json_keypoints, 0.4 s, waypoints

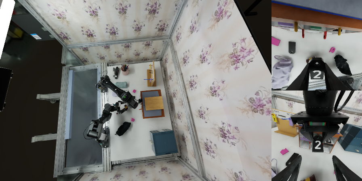R 259 -12 160, 100 6 -5, 7 -98 18, 73. L 334 -9 167, 21 -16 -96, 6 -98 18, 33. Camera 352 -168 1279, 3 27 -96, 99 -11 0
{"right": {"points": [139.1, -19.1, 166.3, 255.6, 33.6, 151.8, 261.8, -57.9, 169.0]}, "left": {"points": [308.0, 11.0, 282.2, 335.3, -34.8, 171.4, 332.0, 17.4, 161.8]}}

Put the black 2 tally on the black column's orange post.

{"right": {"points": [172.6, -16.7, 166.9, 290.0, 33.6, 151.5, 294.5, -57.6, 168.4]}, "left": {"points": [308.3, 10.6, 282.3, 335.8, -29.6, 170.7, 333.2, 11.3, 163.1]}}
